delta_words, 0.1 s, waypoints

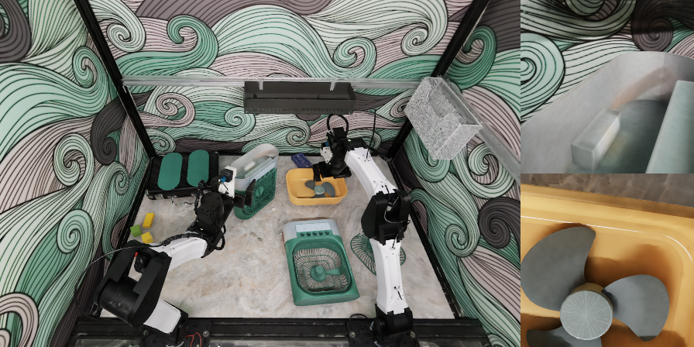R 272 780 645, -6 96 28, 98 0 18, 92. L -64 657 535, 37 1 93, 93 0 -37, 93. Camera 884, 1 76 65, 100 -1 0

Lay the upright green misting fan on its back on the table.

R down 4 near 1 tipaway 0 open 1 L down 1 tipaway 0 open 1
